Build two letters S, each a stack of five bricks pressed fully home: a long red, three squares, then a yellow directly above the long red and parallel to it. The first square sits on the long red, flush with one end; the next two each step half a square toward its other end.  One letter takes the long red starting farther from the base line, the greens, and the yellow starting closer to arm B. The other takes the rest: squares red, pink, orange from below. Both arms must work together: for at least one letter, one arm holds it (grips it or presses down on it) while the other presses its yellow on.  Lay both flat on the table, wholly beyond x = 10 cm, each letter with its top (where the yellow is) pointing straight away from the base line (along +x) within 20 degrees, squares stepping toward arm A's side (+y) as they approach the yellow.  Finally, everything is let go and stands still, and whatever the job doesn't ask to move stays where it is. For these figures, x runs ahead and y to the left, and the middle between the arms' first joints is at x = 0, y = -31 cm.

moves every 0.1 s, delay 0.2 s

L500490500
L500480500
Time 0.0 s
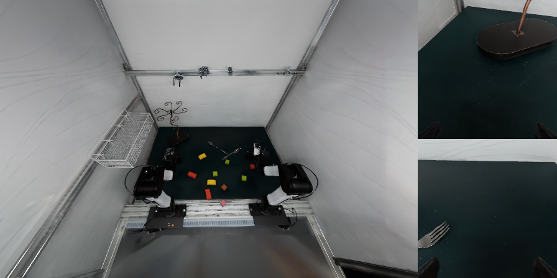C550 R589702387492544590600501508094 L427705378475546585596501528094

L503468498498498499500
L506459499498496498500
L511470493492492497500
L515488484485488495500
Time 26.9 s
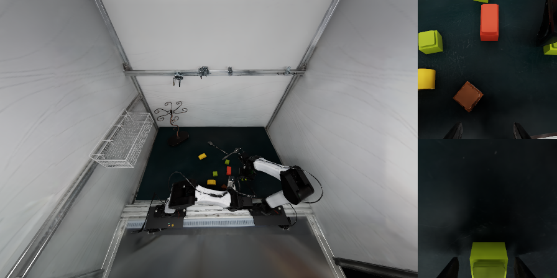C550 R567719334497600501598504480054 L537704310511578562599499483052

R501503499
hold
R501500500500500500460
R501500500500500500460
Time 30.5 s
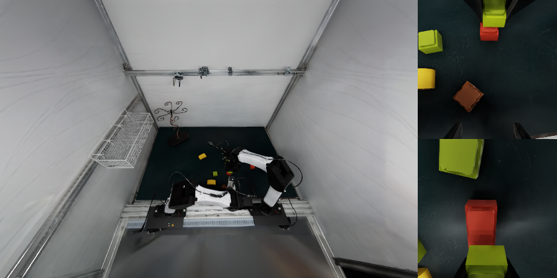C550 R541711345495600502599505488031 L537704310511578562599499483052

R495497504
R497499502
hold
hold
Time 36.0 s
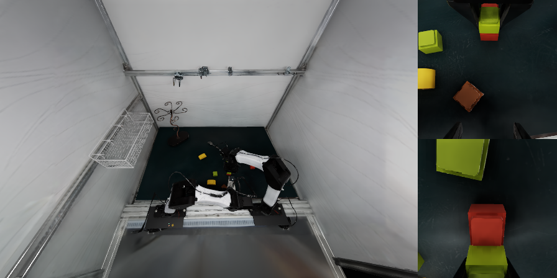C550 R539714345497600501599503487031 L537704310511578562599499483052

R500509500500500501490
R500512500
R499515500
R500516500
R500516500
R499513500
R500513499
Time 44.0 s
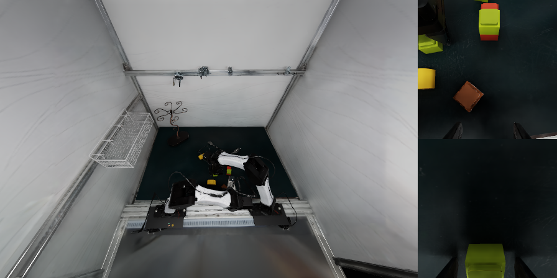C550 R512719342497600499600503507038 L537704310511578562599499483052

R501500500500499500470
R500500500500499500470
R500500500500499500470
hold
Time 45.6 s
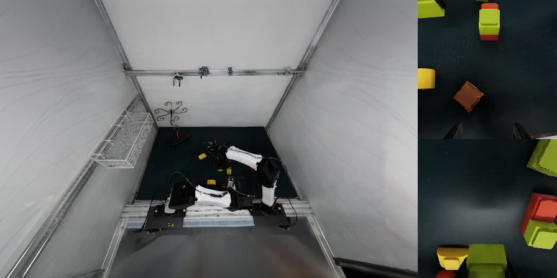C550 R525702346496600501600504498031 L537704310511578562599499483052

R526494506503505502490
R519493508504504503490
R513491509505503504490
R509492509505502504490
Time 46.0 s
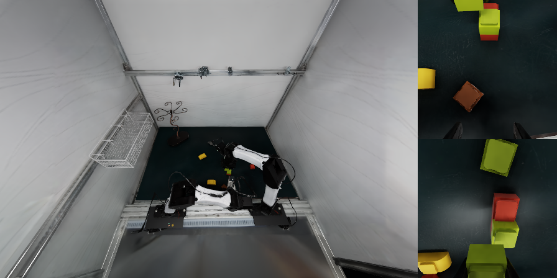C550 R535703346498600499600502491031 L537704310511578562599499483052

R507493507505502503490
R506494506504501503490
R506495506504502503490
R506495507505502503490
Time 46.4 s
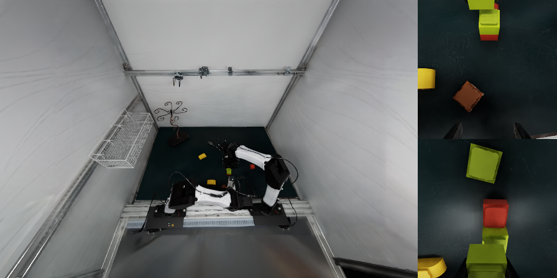C550 R537705347497600500599503490031 L537704310511578562599499483052

R506495507505502503490
R504492507505501503490
R503489507505501503490
R501488507505501503490
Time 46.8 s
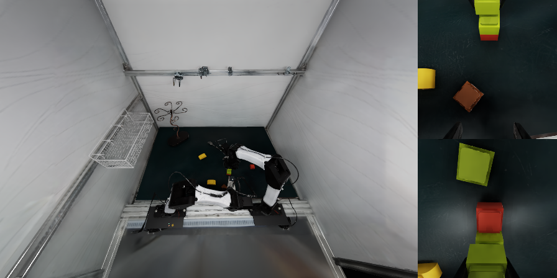C550 R539707347497600500599503489031 L537704310511578562599499483052

R501488506504501503490
R502488505504501503490
R502489505504501502490
R501490504503501502490
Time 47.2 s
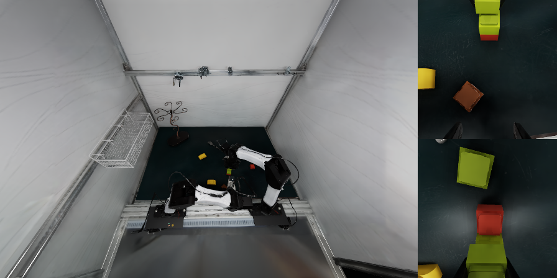C550 R539707348496600501599504488031 L537704310511578562599499483052

R501494502
R501498501
hold
hold
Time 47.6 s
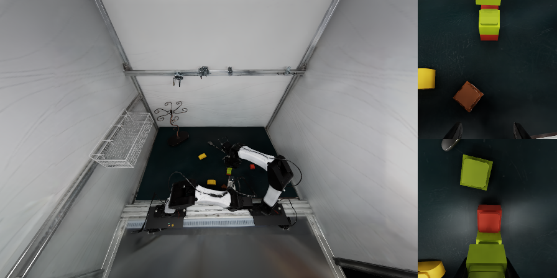C550 R539704349494600503599506488031 L537704310511578562599499483052

hold
R500502501
R500505501499500500490
R501506500
R501509500
R500512499
R500512498
R500511498
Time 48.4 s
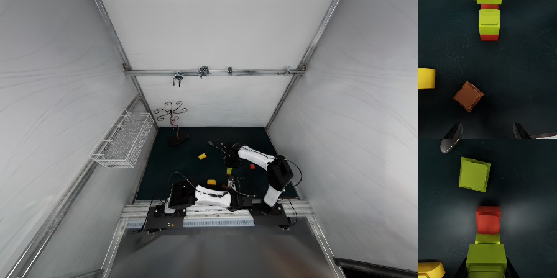C550 R540704349494600504599506487031 L537704310511578562599499483052

R500509499
R500508499
R500508498
R500508498
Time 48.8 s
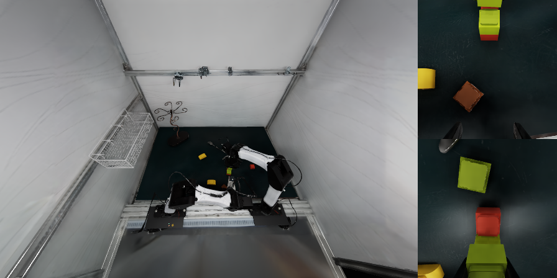C550 R540705349494600504599507488031 L537704310511578562599499483052

R500507498
R500506498
R500505498
R500503499
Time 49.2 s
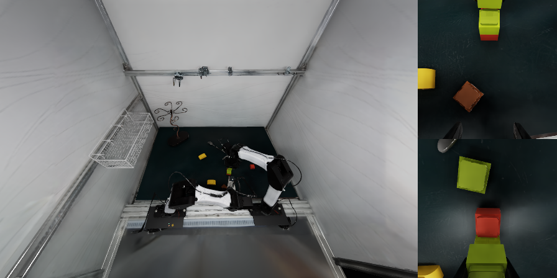C550 R540706349494600503599506488031 L537704310511578562599499483052

hold
hold
hold
hold
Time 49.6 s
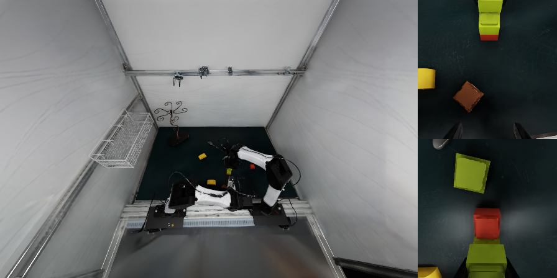C550 R540707349495600502599506487031 L537704310511578562599499483052

R499500500
R497500500
R497500500
R497499500
R498498501
R498498501
R498498501
R497498501
R498498501
R498498501
R499498502
R499498502
R499498502
R499498501
hold
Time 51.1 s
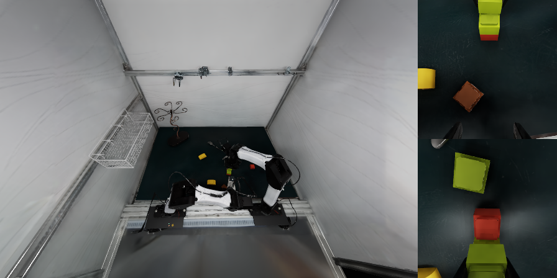C550 R540708349495600502599506487031 L537704310511578562599499483052

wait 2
R500501500500500499490
R500503500
R501505499499500498490
R501507499498500498490
R501509498497500497490
R501509498498500497490
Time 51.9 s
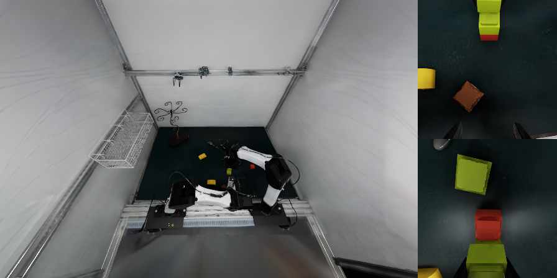C550 R540708349495600502599505487031 L537704310511578562599499483052

R502509498498500498490
R502511497497500497490
R502511497497500497490
R502510497498500498490
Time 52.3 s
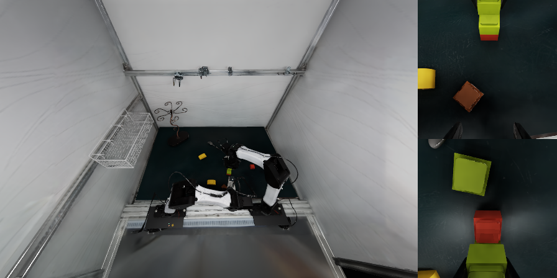C550 R540709349496600500599504487031 L537704310511578562599499483052

R502510497
R502510497
R503510497
R503510497
R503510497
R502510497
R502510497
R502510497
R502510497
R502510497
R503510497
R502507498
R501504498
R501497499
R500491500
R500493500
R499496499501500500490
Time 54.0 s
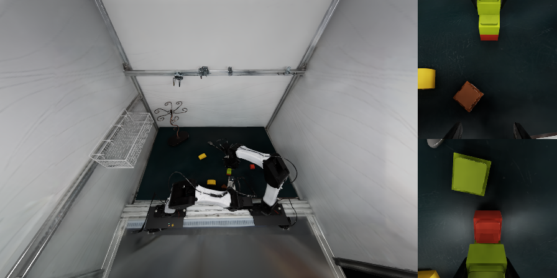C550 R540709349497600499599503487031 L537704310511578562599499483052

R499494499
R499492499
R499492499
R499492499
R499492499
R499492499
R499492499
R499492499
R499492500
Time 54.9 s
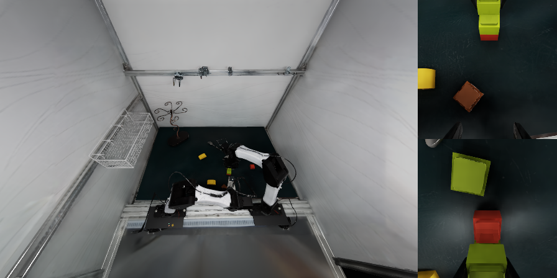C550 R539709349498600499599502487031 L537704310511578562599499483052

R499493500
R499493501
R500494501
R500497501
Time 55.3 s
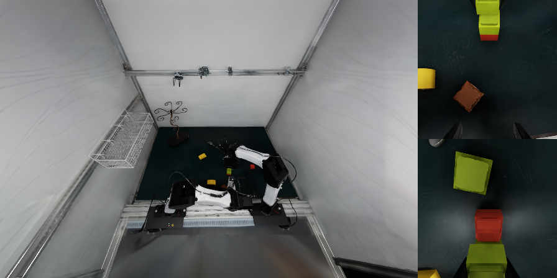C550 R539708349497600500599503488031 L537704310511578562599499483052

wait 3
R502499500
R503500499
R503500499
R502500498
R502501498
R502501498
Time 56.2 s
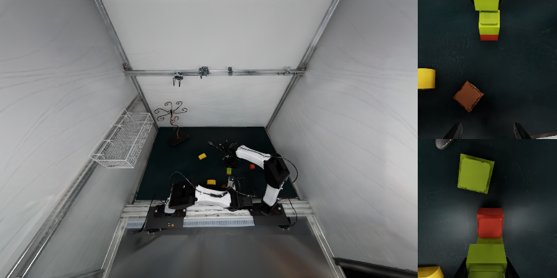C550 R539707349496600501599504488031 L537704310511578562599499483053

R502502498
R502502498
R502502498
R502502498
R502502498
R502502499
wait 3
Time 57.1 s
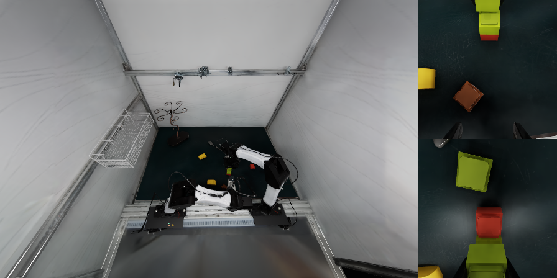C550 R539707349497600500599503488031 L537704310511578562599499483053

hold
hold
R501500501
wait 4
R500502500
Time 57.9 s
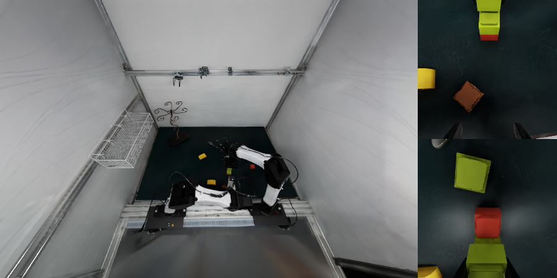C550 R540707349497600500599503488031 L537704310511578562599499483053

R500504499499500499490
R501506499498501499490
R501508499
R501511499497500498490
R501513498496500497490
R501515498496500497490
R501515498496500497490
R501512499497500497490
R501510499497500498490
R500510499497500498490
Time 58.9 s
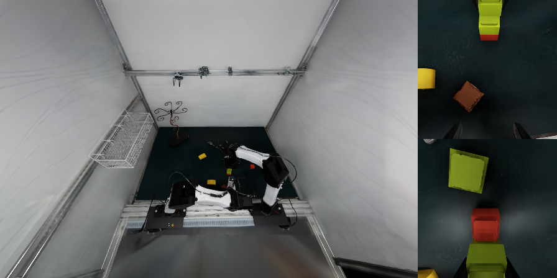C550 R540709348498600498599502488031 L537704310511578562599499483053

R501510499497500498490
R500510499497500498490
R501509499497500498490
R501508498
R501505498
R501505498
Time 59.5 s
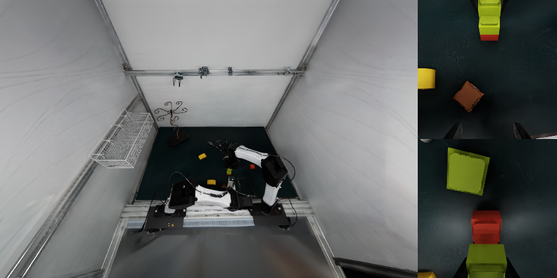C550 R540710349499600497599501487031 L537704310511578562599499483053

R501505498
R501505498
R501505498
R501505498
R501505498
R501505498
R501505498
R501505498
R501503499
R500502500500500500490
R500501500
R500500500
R500500500500500500525 L501500506503500500500
R500500500500500500525 L502501512507500499500
R500490500500500500523 L503501522514500498525
R500476501 L503502530520500498525
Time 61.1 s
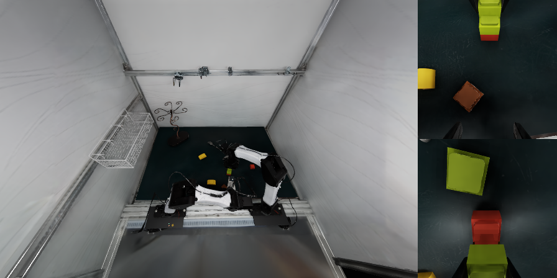C550 R540711348499600496599500487044 L537704310512578562599499483053

R499460504 L504502536524500498513
R497448507503501502500 L507501540526500497500
R498457516504504503500 L509500541528500496500
R500470522504507502500 L510499542529500495500
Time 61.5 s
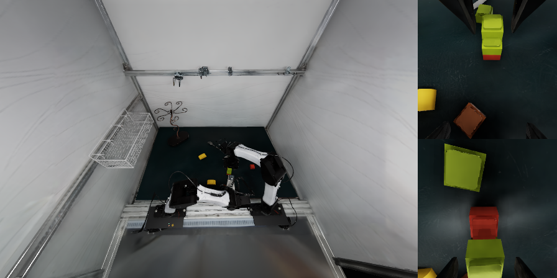C550 R539705349500600494599499487055 L537705319513565575599501483077

R501491526503510502500 L511496536526500495500
R500505528502510501500 L511494529522499495500
R498510526503510501500 L511491522518499495500
R495507525505509502500 L509492517515500495500
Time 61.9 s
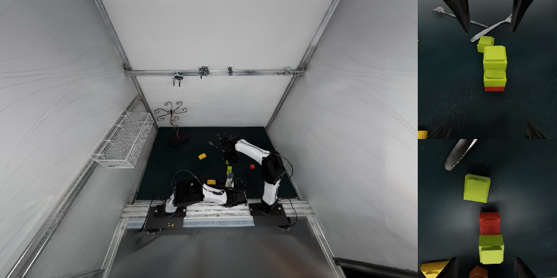C550 R540701356499600496598500482055 L538706329514548587598503482077

R493498523507507503500 L505495513512500497500
R493495522507507504500 L503497511510499498500
R494495522507506504500 L503498510508499498500
R495496520506506503500 L502499509507499498500
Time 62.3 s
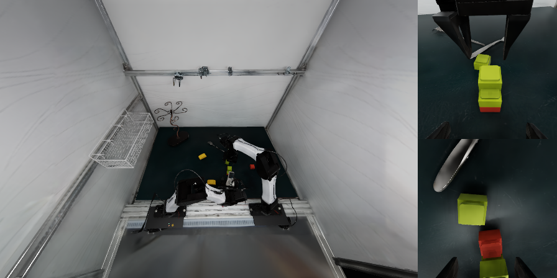C550 R540707360500600494597498476055 L540705333516536592598502482077

R495496518506505503500 L500500508506499499500
R494495517506505503500 L500501507505499499500
R494494517506505503500 L500501507505499499500
R494494518506505503500 L499502507505499499500
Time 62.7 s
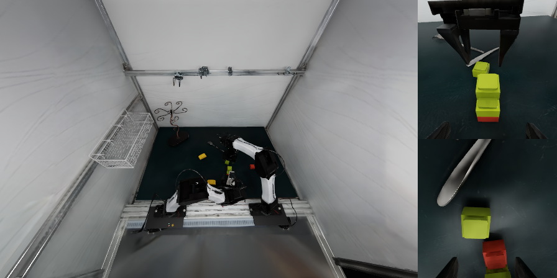C550 R540709364499600495596499473055 L541704335517530594598501482077

R495493516506505503500 L498503505504499499500
R495492513506504502500 L499502504503499499500
R495490511505503502500 L499501502
R495490510505503502500 L499502502
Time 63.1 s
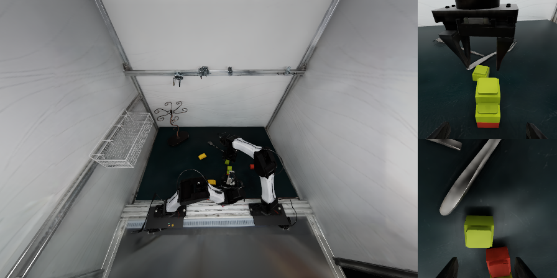C550 R540711365499600496596500471055 L541704337517527595598502482077

R496490509505503502500 L498503502
R496490508505503502500 L498503502
R497490508505502502500 L498503502
R497490507504501502500 L499502501
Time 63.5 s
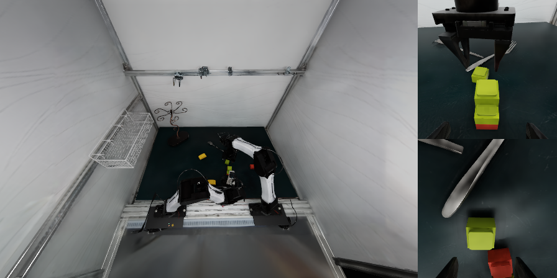C550 R539711366499600497595500470056 L542703337517526595598501482077

R498492505503500501500
R500493503
R501495501
R501496500
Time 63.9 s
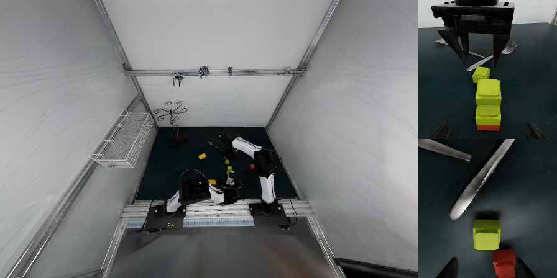C550 R538709368497600499595502468056 L541704337516525595599501483077

R501496500
R500496500
R501498499
hold
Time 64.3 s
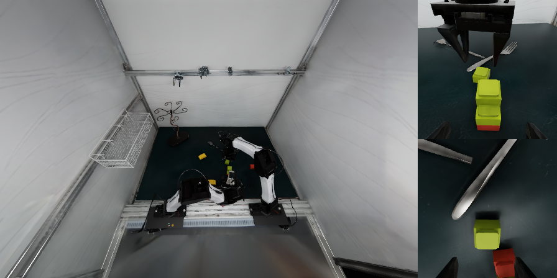C550 R538709368497600500595503468056 L541704337516525595599501483077

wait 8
R501507499 L502503504
R501513499 L504506509
R500521500 L506509517
R499527502 L510508523500502498500
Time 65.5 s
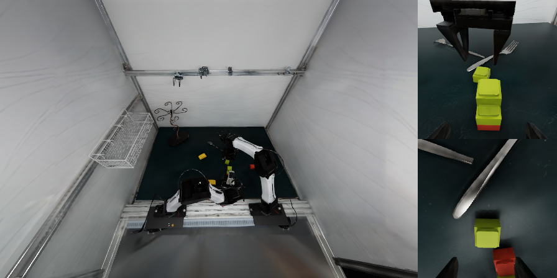C550 R538708368497600500595503468056 L541705338516525595599502483077

R498528503 L512503523500503497500
R498529504 L513499522500503495500
R498525503 L513495515500504495500
R498523503 L513494511500504495500
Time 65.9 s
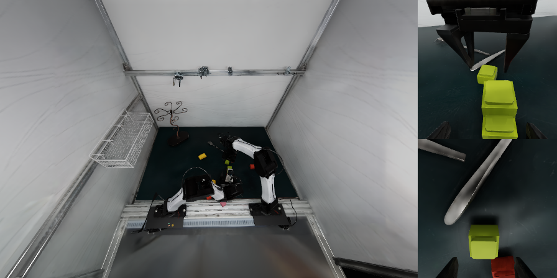C550 R539713367497600501595503468056 L539710344513526596599506485077

R499520502 L513493506500504495500
R499519501 L512493503500503495500
R500518499 L511494501500503496500
R501518499497500498500 L510494501500502496500
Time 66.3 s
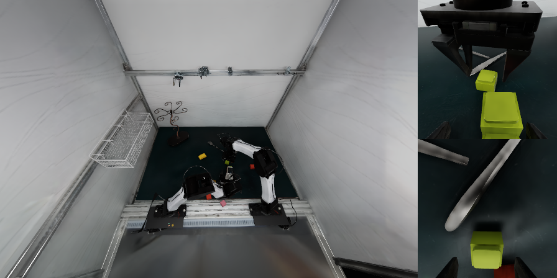C550 R538715368496600502595505468056 L540710348514526595599505484077

R501517498497500498500 L510494501500502496500
R501518498497500498500 L510495501500502496500
R501515498 L509495501500502496500
R500509499 L507495501500501497500
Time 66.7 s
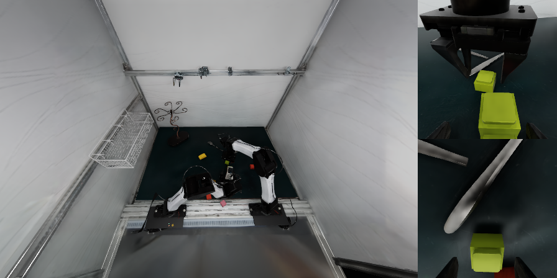C550 R538716368496600502595504468056 L541710348515526595599504483077

R500502500500500500460 L504497501500501498460
R500499501501500500460 L501498500500500499460
R500499500501500500462 L500500500500500500460
R500499500500500500470 L499500500500500500462
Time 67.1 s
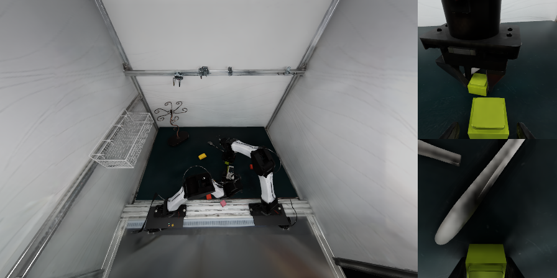C550 R538720368497600500595503468034 L543709348517525595598501482048

R500499500500500500470 L499500500500500500469
R500499500500500500470 L499500500500500500469
L499500500500500500469
hold
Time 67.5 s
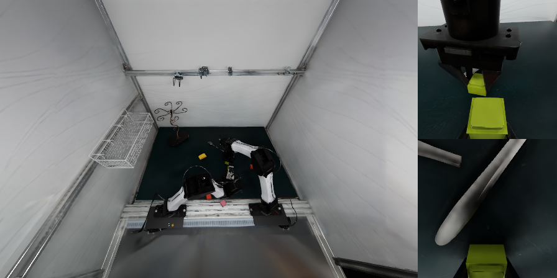C550 R538720368497600501595503468031 L543709348518525595598501482031

hold
R500489500
R500478500
R500464499
R499451500 L499501500
R499451499 L499502500
R501448491502497501490 L499502500
R502449483502495501490 L499502500
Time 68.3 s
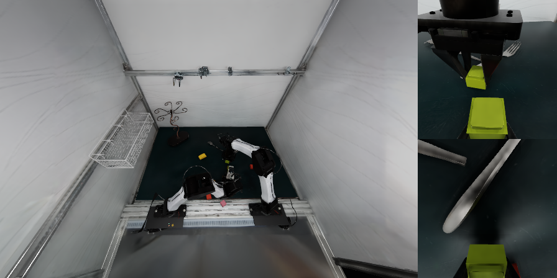C550 R538713369498600499595502468031 L543709348518525595598500482031

R502454481502494501490 L498502500
R501463477503491502490 L498502499
R500473475503489502490 L498502500
R500482474502489502490 L499502500
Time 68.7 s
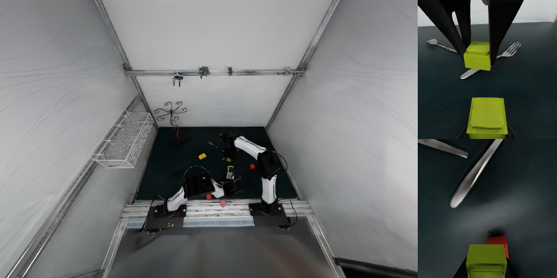C550 R540702366497600501595503470031 L543708348518525595598500482031

R500487477502490502490
R499490485502492502490
R497494489503493502490
R496496493503494503490
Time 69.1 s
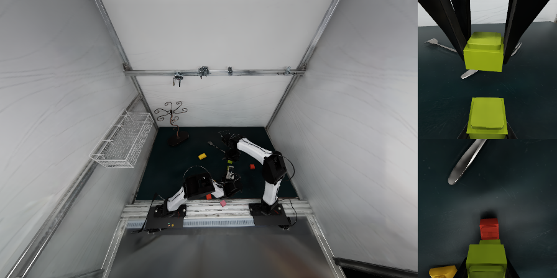C550 R541698357497600501598503479031 L543709348518525595598500482031

R496497492503495503490
R496497494503495503490
R495496494504495503490
R494496494504495503490
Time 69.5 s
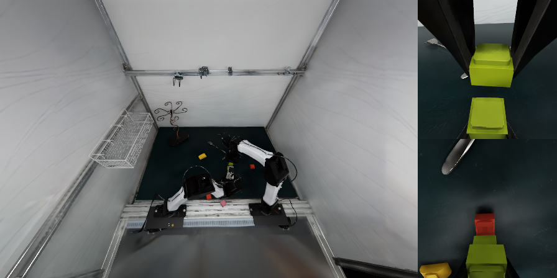C550 R542700355497600501598503482031 L543709348518525595598500482031

R495494496504496503490
R495492499504497503490
R495491501503497503490
R495491501503497503490
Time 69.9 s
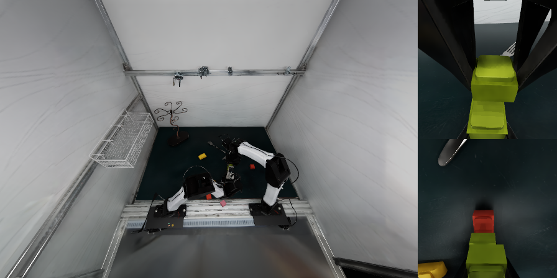C550 R541701353497600501599503484031 L543709348518525595598500482031

R496492501503498503490
R496491501503498503490
R496492500502498502490
R497495499
